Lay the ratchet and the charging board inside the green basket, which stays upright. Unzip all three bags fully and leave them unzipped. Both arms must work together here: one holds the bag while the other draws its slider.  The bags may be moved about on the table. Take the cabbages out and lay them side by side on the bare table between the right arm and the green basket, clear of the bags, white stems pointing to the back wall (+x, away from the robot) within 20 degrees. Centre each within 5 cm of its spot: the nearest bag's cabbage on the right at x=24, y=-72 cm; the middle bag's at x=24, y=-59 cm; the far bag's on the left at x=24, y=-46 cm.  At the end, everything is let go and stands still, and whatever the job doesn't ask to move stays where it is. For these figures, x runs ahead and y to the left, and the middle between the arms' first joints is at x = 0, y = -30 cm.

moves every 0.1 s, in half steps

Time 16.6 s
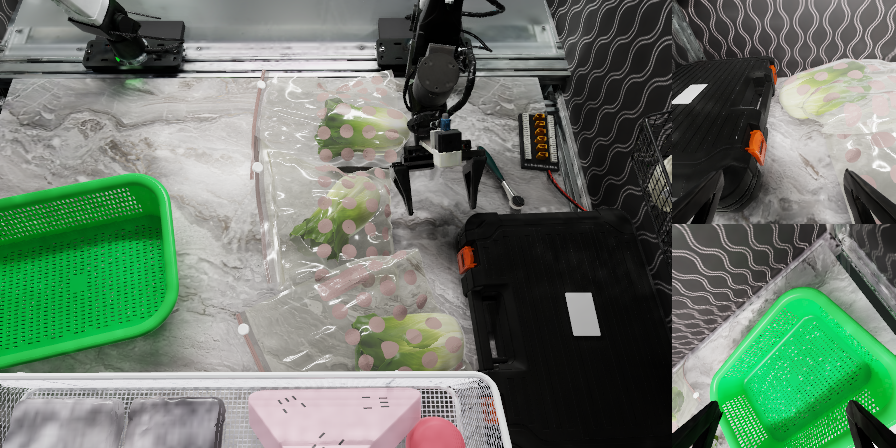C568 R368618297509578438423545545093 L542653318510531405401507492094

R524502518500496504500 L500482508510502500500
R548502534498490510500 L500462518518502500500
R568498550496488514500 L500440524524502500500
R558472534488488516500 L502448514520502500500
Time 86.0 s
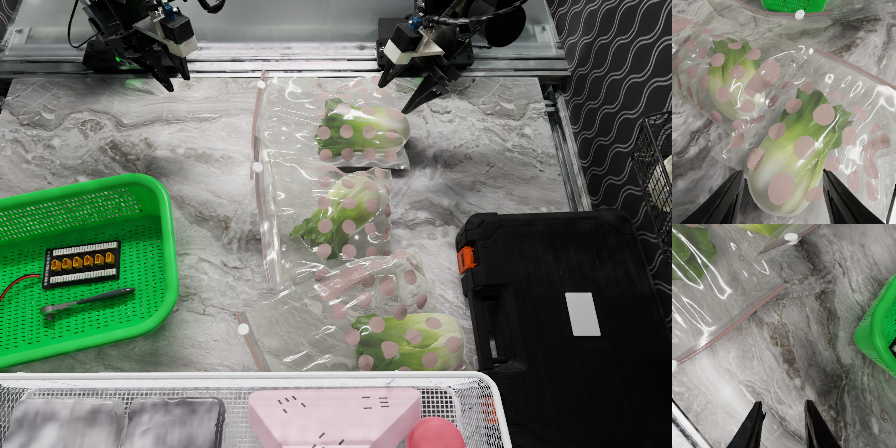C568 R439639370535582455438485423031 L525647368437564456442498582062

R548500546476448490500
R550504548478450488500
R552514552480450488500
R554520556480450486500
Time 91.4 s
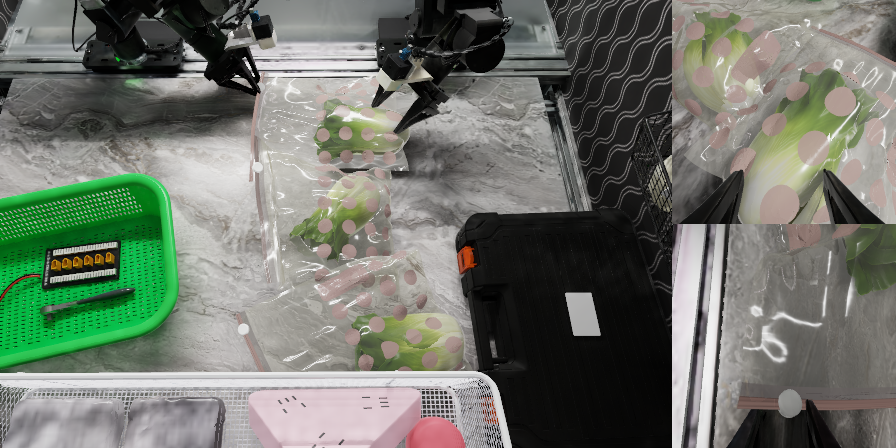C568 R463671394561576480496477403031 L523658366437565458442497582062

R504494498 L504512508506498496500
R504494498 L504512508506500496500
R504494498 L504512508506500496500
R504494498 L504512508506498496500
R504494498 L504512508506498496500
R504494498 L504512508506498496500
R504496498 L504518510510498496500
R504496498 L506526512512498494500
R504496498500500498495 L506524514512498494500
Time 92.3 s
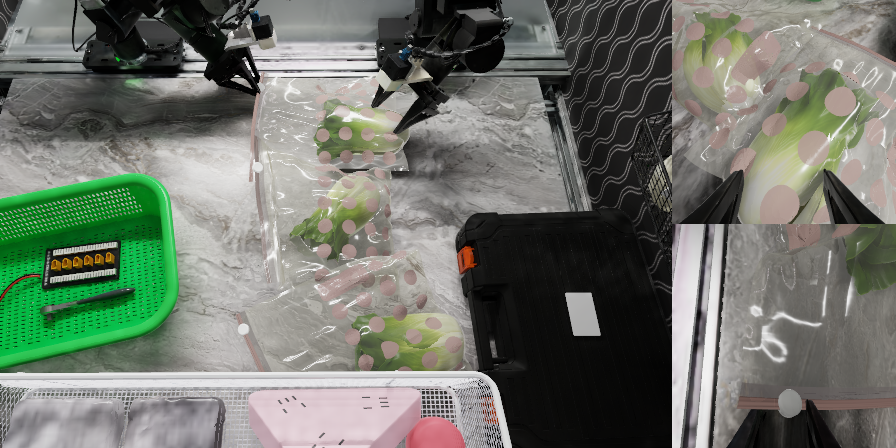C568 R463671394561576479496477403031 L523658366436565458442497582062

R504496498500500496495 L506524514512498494500
R506496500500500496490 L506524514512496494500
R506494498500500496490 L508524514512496494500
R506494498500500496490 L508524514512498494500
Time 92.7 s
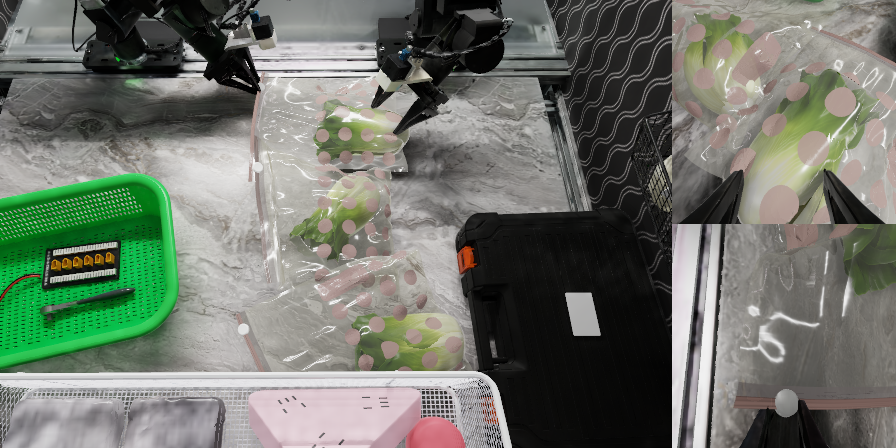C568 R464670393562575478496476403019 L523658366436564457442497582062

R504496500500500498490 L508524516512498494500
R494508506502500502491 L508524516512496494500
R490512506502500504492 L508524516512496494500
R490512506502500504495 L508524516512496494500
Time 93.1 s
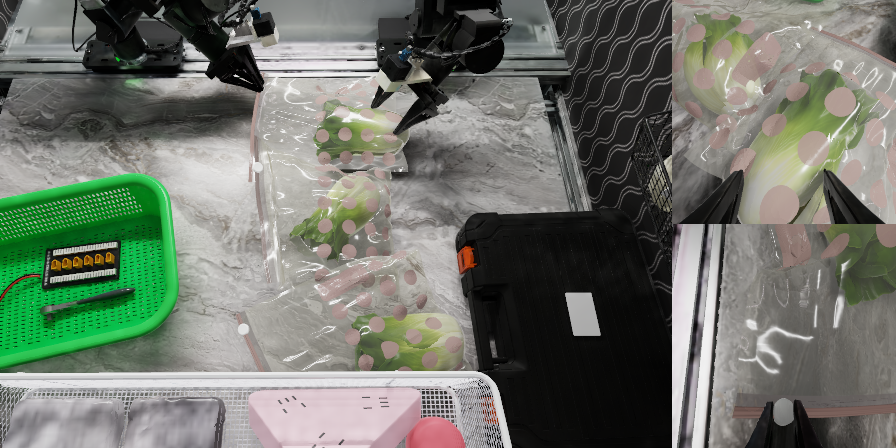C568 R465669393563574478495475403015 L523658366436564457442497582062

R490512504502500504495 L508524516512496492500
R496506484502490498505 L508524516512496492500
R504502462500482492500 L508524516512496492500
R504502438500482492500 L508524516512498494500
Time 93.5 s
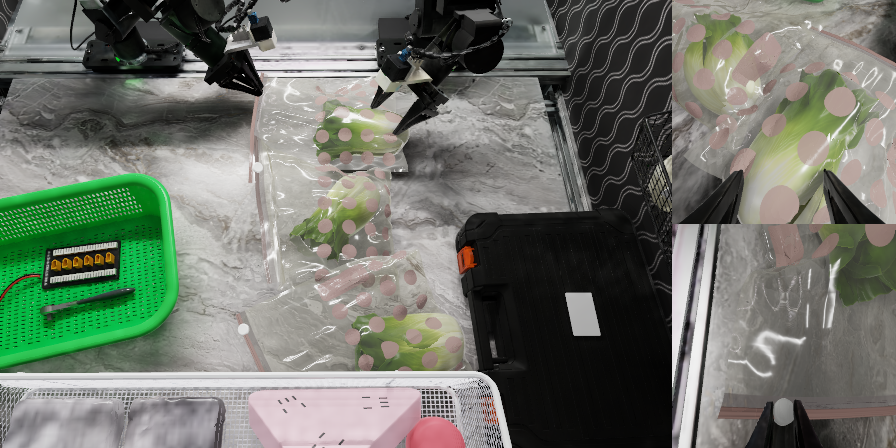C568 R465669388566573480496477403015 L523658366436564457442497582063

R504504426498484492500 L510524516512496494500
R502504424498486494500 L510524516512496494500
R500506422498488494500 L508524516512496494500
R500508424498488494500 L508524516512496494500
